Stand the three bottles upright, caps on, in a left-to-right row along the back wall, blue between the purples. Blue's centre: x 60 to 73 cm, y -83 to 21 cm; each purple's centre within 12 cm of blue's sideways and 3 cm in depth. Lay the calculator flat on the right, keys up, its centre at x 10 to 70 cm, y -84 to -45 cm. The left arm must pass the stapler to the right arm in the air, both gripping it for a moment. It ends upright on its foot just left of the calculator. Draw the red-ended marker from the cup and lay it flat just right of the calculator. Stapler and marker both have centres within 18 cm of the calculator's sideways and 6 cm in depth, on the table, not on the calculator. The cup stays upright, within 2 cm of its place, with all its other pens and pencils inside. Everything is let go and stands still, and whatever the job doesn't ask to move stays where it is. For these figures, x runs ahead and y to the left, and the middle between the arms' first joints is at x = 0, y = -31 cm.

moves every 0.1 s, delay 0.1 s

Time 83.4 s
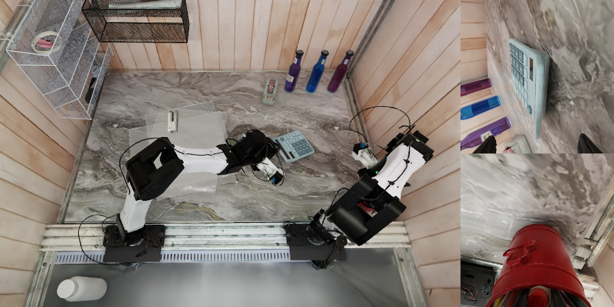C562 R607701328500600501596500528015 L538711365570559541449581471069

R500499500500499500495
R499499500500499500495
R499499500500500500508
R496491504500500501495
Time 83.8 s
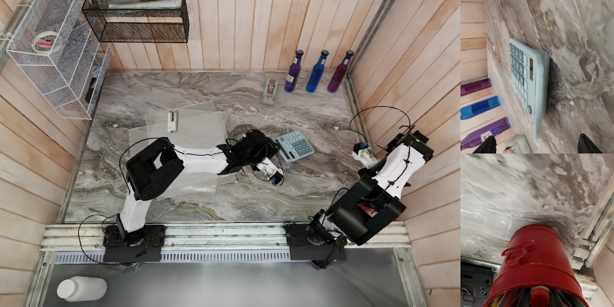C562 R608701329500600501596499529011 L538711365570559541449581471069

R494483508500500501495
R492475513500500501495
R492471516500501500508
R491471514
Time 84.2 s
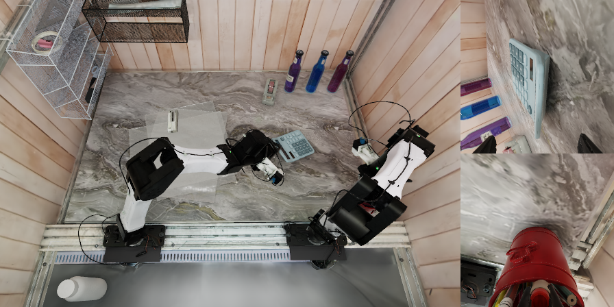C562 R606697332500600502595499531010 L538711365570559541449581471069

R491472511499503500500
R490469512500504499500
R490466513501504498500
R488461515502503497500
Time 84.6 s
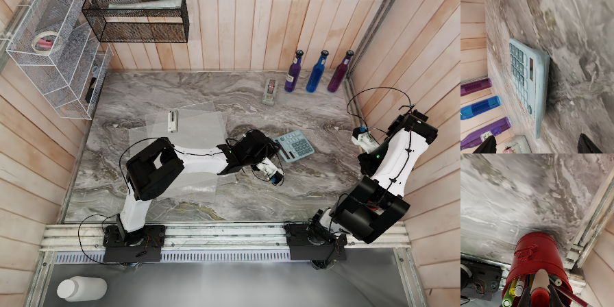C562 R604688337501600504595498532010 L538711365570559541449581471069

R487459516504503496500
R488460514504504496500
R489463512504504496500
R494476507501505497500
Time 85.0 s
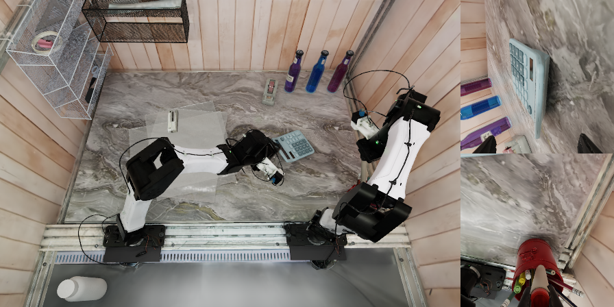C562 R599674344504599512594492532010 L538711365569559541449581471069

R498488502499504498500
R501496498498504498500
R503497498499503498500
R504496499499503497500
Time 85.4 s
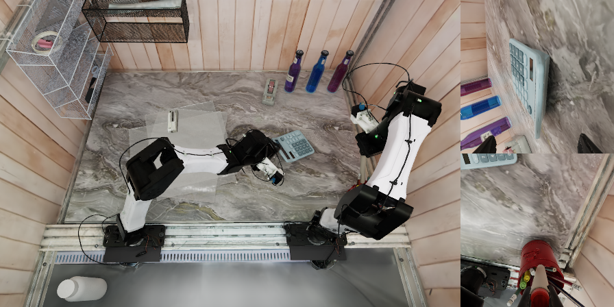C562 R597672345504599512595493530010 L538711365569559541449581471069

R504496500500502497500
R504496500500502497500
R503497501
R502498501
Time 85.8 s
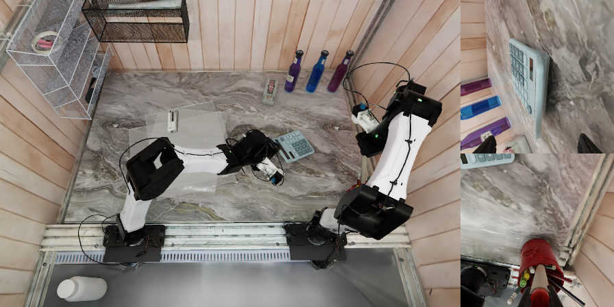C562 R598671344506599511595491528010 L538711365569559541449581471069

hold
hold
hold
hold
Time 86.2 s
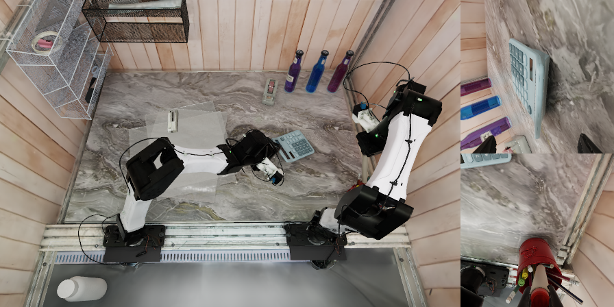C562 R598671344507599511596490528010 L538711365569559541449580470069

hold
L493498502498497497500
L487497504497493495500
L477494506495487491500
L472482512494481486500
L468468518495476482500
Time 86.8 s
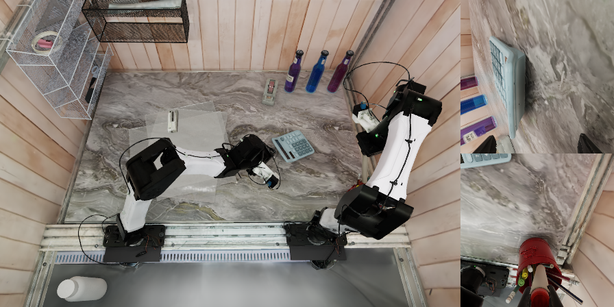C562 R598671344507599511596490528010 L532718363566563540449577463069

L470458523496474479500
L470456523497473477500
L469461522496473478500
L467466521495473479500
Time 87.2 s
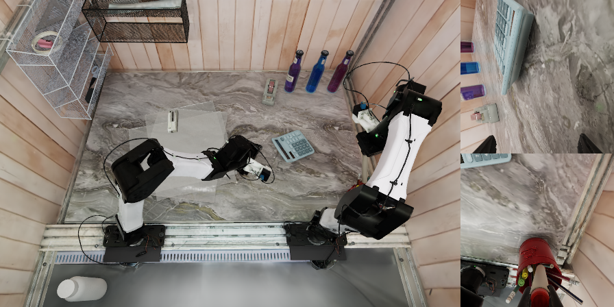C562 R598671344507599511596490528010 L522715366563559550468579448069

L466467521495473479500
L465467521496473479500
L465467520496473479500
L465468519496473480500
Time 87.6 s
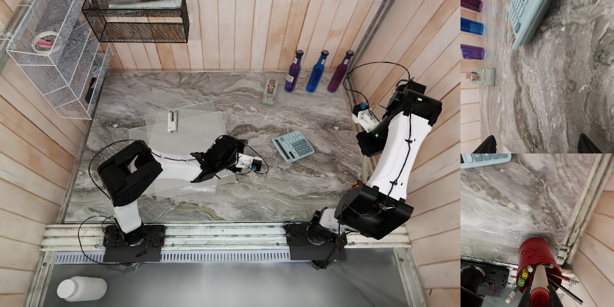C562 R598671344507599511596490528010 L510713370557556560492577436069

L464469519495472480500
L463470519495472480500
L461474518495472480500
R499503513501502502500 L459479517494473481500
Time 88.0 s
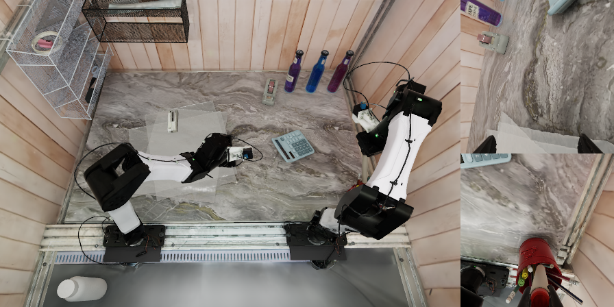C562 R598671344507599511596490528010 L500709374550553569518571432069

R498506527503505505500 L458482515494473482500
R498511539504508506500 L463484514494475484500
R498514545505511507500 L467484512495478485500
R497514547506512507500 L469486511496479487500
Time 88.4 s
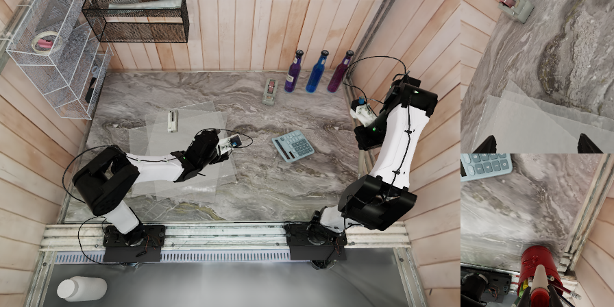C562 R598674351503599511597494525010 L490708378540553575543561434069

R498508534506510505500 L476487507498485490500
R498512532503510503500 L477488507498485491500
R499516532500510502500 L476488508498484490500
R498523538497511503500 L472487509498482489500
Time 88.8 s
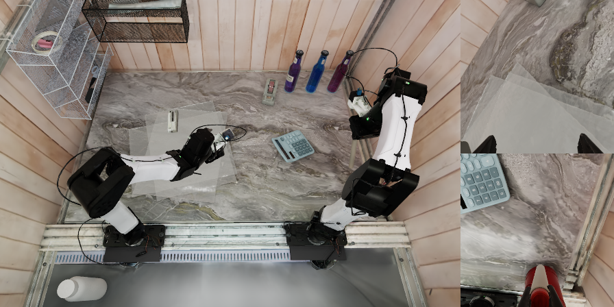C562 R597678362500599513598498518010 L484708380534555577556554437069

R500519529497509502500 L476487508499485491500
R501522525495510500500 L476488507499485491500
R501524523492510498500 L475489508499485491500
R501530527489510497500 L471490508498483490500
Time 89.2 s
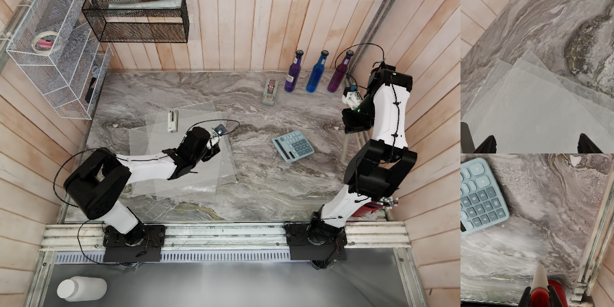C562 R596685372498600507599502511010 L478708381528556578567547442069

R503526519491508498500 L476488507499486492500
R503528515490508497500 L475488507499484491500
R504527514489508497500 L472490508498482489500
R503525515490507497500 L472490508498482490500
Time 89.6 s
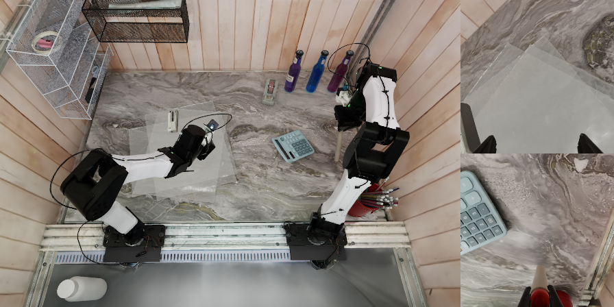C562 R596695380498600497600502505010 L472709383522558578576540449069

R502533511488505498500 L466491509497480489500
R502536505487504498500 L464491509496478488500
R503534508489503497500 L460491511495476486500
R503534511492502498500 L459490512495475485500
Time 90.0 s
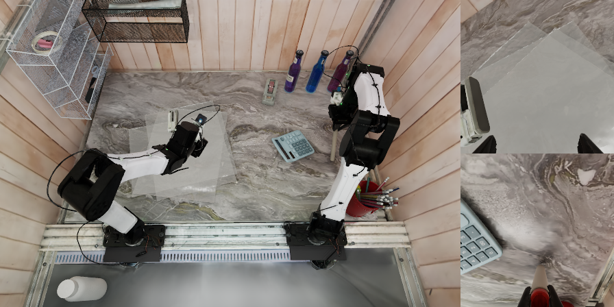C562 R596705386498599488600502501010 L462711385513562577587529461069

R502533512495502498500 L461489512496475484500
R503533512497502498500 L466486512497476484500
R503526509498502498500 L477484510499482487500
R503524508 L481484510499484489500
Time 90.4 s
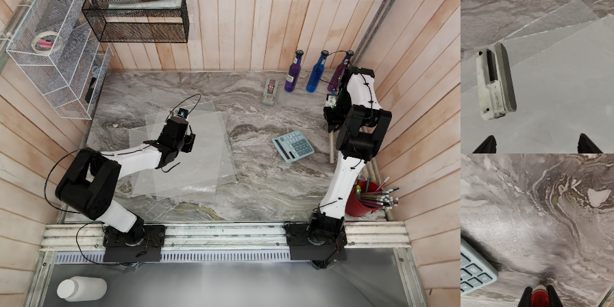C562 R596714390498599483600502500010 L450713388502568573597517482069

R503521506 L482485509499486490500
R503521506 L481485509500486491500
R503520505 L483487508500488492500
R503520503 L487488507500490494500
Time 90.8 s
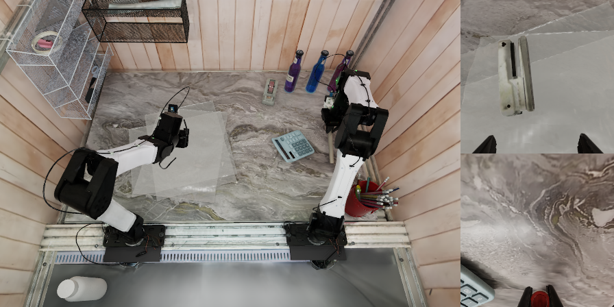C562 R596719392498599483600502500010 L444713389498571570600508494069

R502519501 L490487507501492495500
R502518500 L491487507502493496500
R502518498 L491488507501493496500
R501519497497500499500 L491488507501493496500
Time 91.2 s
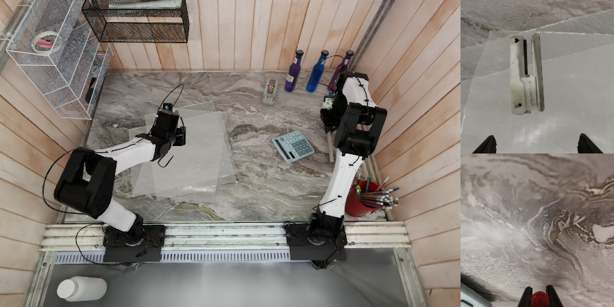C562 R596722394499599485600501500010 L442713390497573568600504500069

R501519496497500499500 L492488508501494497500
R501517495496500499500 L494489507502495498500
R501514494496501499500 L495490506502497499500
R501512494496501499500 L496490505502497499500
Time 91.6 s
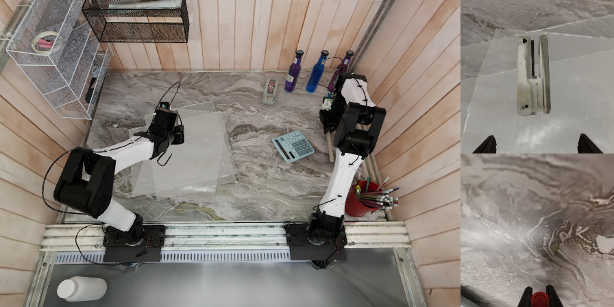C562 R596724395499599485600501500010 L440713390496574568600501504069

R502510494497501499500 L496490505502497499500
R502510494497501499500 L497490505502497500500
R501510493497501499500 L496489506503497500500
R501509493497501499500 L497490505503498500500
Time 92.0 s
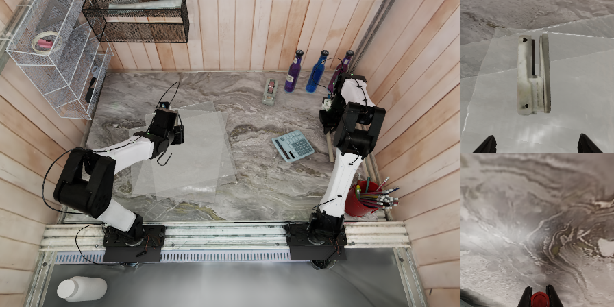C562 R596725395499599485600501500010 L440713390497574567600501504069

R501507494497500499500 L496492504502498500500
R501503498 L497494502
L498495502
L499496501
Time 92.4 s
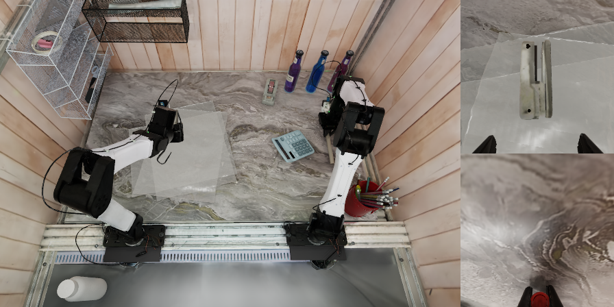C562 R596727393500598482600500499010 L440711391496573568600500506069

L500497500
L500497500
L500497500
L501497500
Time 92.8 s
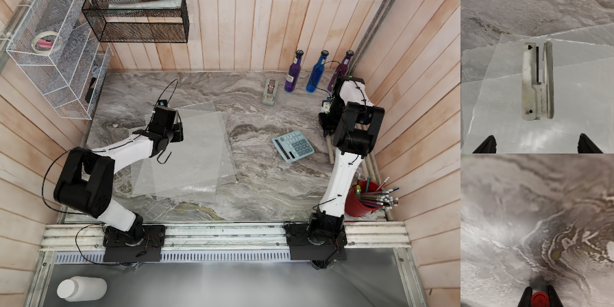C562 R597728393500598482600500499010 L439711391495573568600501506069

L501498500
hold
hold
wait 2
R500499500500500501518
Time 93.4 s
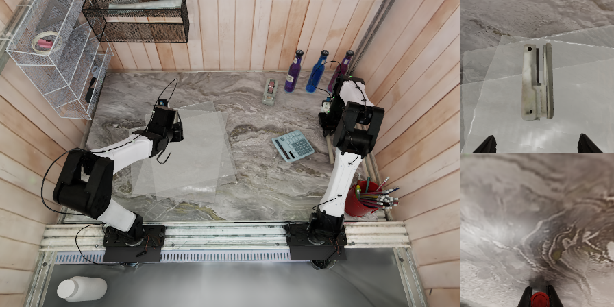C562 R596728393500598482600500499010 L439710392495573569600500506069

R500499500500500500518
R500499500500500500512
hold
hold
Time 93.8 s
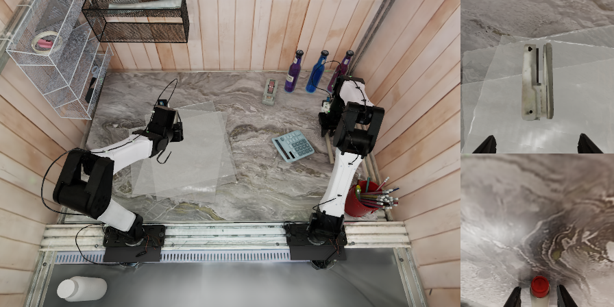C562 R596727393500598482600500499028 L439710392495573569600500506069

hold
R500490500 L499507509
R500481500 L498514518
R500474500500500500505 L498520523500499500500
R500472498500500501505 L498524522
R499473496 L500522517
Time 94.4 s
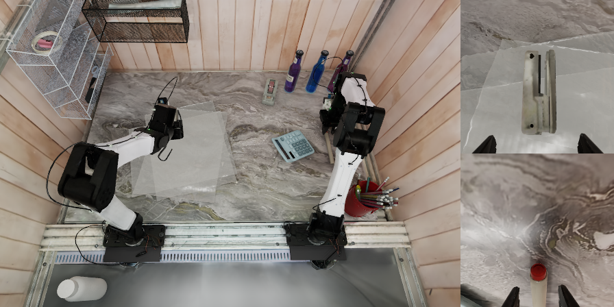C562 R597723394500598483600500499031 L439713396494573568600501508069

R499476495 L501517515
R499479496 L501514514
R499481497 L501513512
R500483497 L501514510
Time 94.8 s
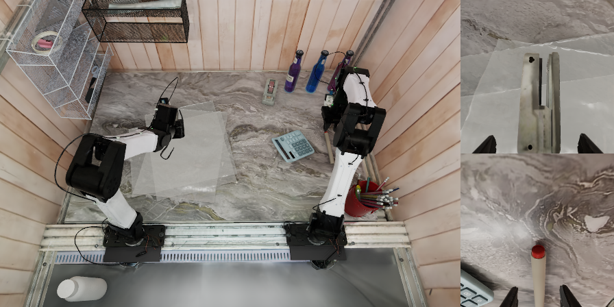C562 R597718394500598481600500499032 L439717399493572569600500510069

R500484497 L501514510
R500485498 L501515509
R500484499 L500515509
R500486500 L500513506
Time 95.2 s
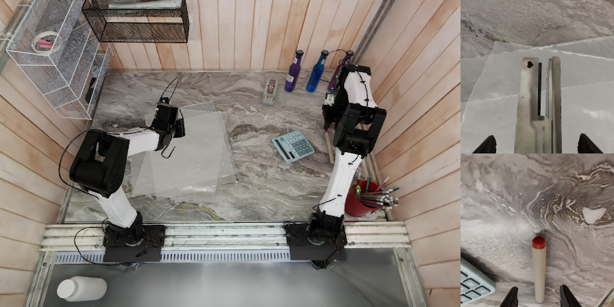C562 R597716393500598480600500499032 L439719401493572569600500510069

R500489499 L501511505
R500491499 L501509503
R500492499 L501509503
R500492500 L501509502499503501500
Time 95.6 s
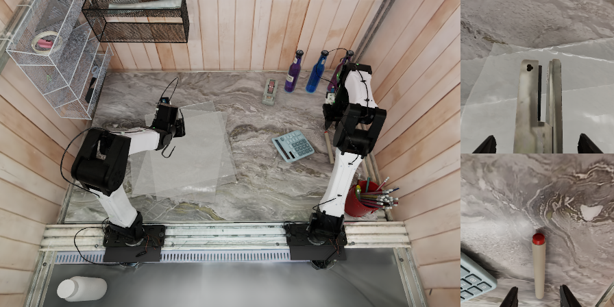C562 R596714393500598480600500499032 L439720402494572569600500510069

R500492500 L500510501499503501500
R500492500 L500509501
R501492500 L500506500
R501492500 L500503499
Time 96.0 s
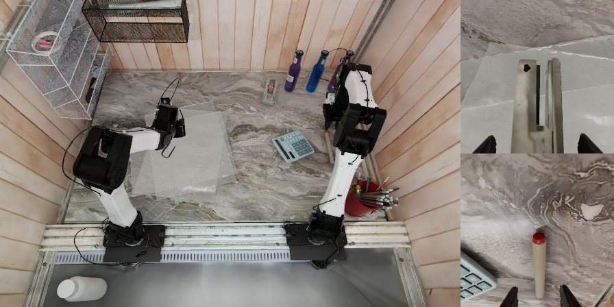C562 R596714393500598480600500499032 L439722403494572569600500508069

R501493500 L500502498
R501496500 L500502498
L499502498
L499502497
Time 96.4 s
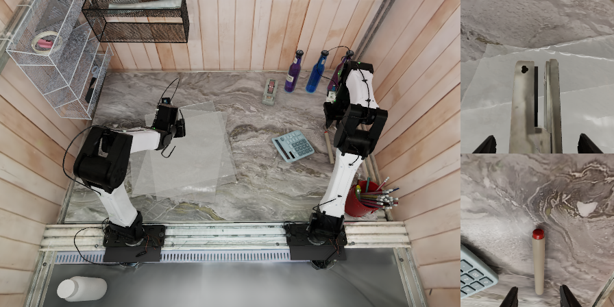C562 R597712393500598482600500499032 L439722403495572570600500507069

L499502497
L499502498
L499502498
R499502500 L499501498
L499501498
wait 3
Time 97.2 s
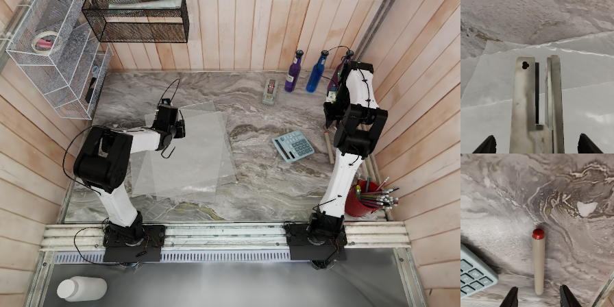C562 R597712393500598482600500500032 L439722403495572569600500507069

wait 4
L500500500500499500460
L500500500500499500460
L500500500500499500460
L500500500500500500462
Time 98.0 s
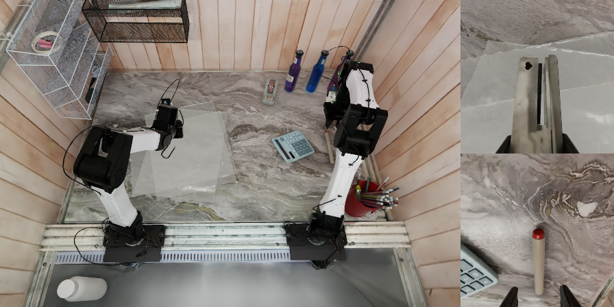C562 R597712393500598482600500500032 L439722403495572569600500507039

L500500500500500500462
L500500500500500500462
L506488494
L512476488
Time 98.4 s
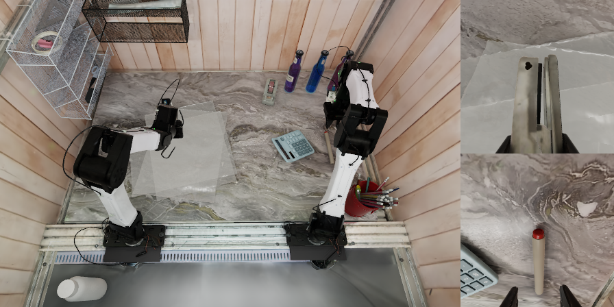C562 R597712393500598482600500500032 L439722402495572569600501507039

L520465484504503502490
L527456485509508503490
L524460491511508503490
L520468494514510505490
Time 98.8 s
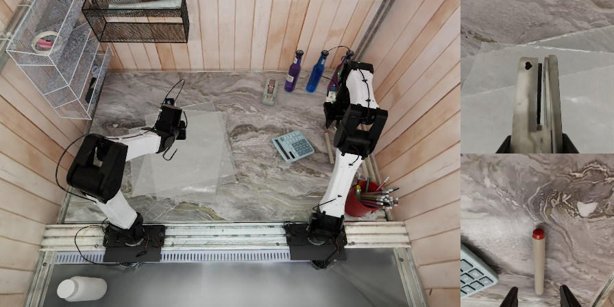C562 R596712393500598482600500500032 L444715397497571570600502502039

L518473496516513507490
L522472497520517509490
L527464502524519508490
L530455506528520507490
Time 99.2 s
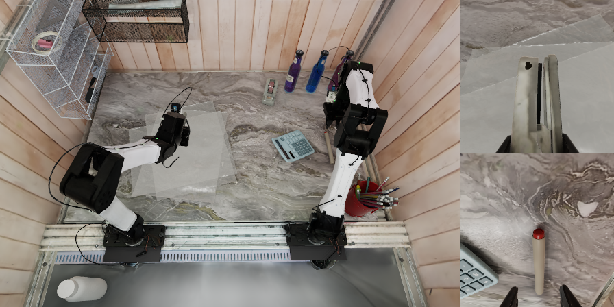C562 R596712393500598482600500500032 L449713392502566575599509490039

L531452507529520507490
L532453506529521506490
L533454505529521506490
L534455504529522505490
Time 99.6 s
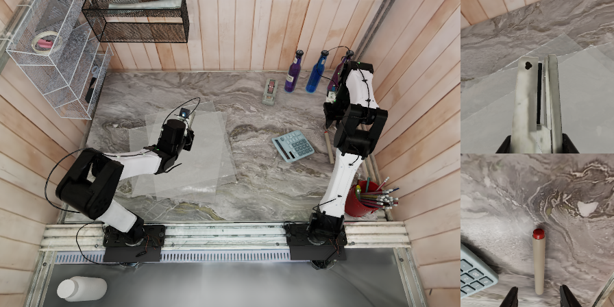C562 R596712393500598482600500500032 L455709391512552584594521474039

L536455502530523505490
L537457501530524505490
L538460499529524505490
L538465498529524505490
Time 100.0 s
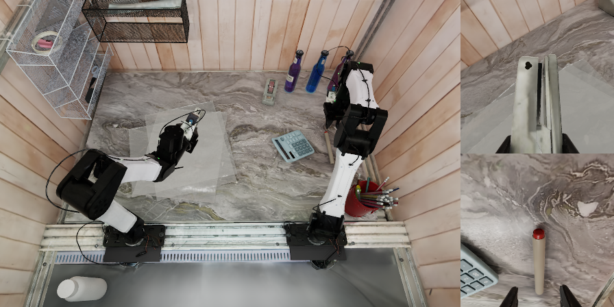C562 R596712393500598482600500500032 L462703390526537589586534461039

L538468496528524505490
L538469494528525505490
L538468493529525505490
L538467491530526505490
